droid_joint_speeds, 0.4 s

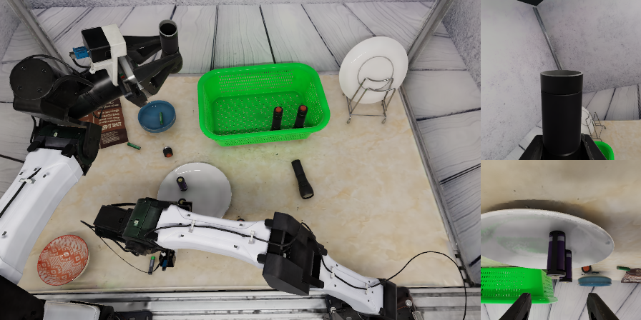R joints 72 140 129 -72 37 -102, 253 136 93, 61 -10 -79, 15 99 0, 48. L joints -12 88 77 37 56 0, 377 81 461, 32 -92 23, -85 -39 -37, 27. Camera -24 -5 800, 49 -3 -87, -8 -100 -1

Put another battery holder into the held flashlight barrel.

[-0.12, -0.02, -0.38, 0.51, -0.01, -0.13, 0.44, 0.00, -0.01, 0.00, 0.00, -0.01, 0.01, 1.00]
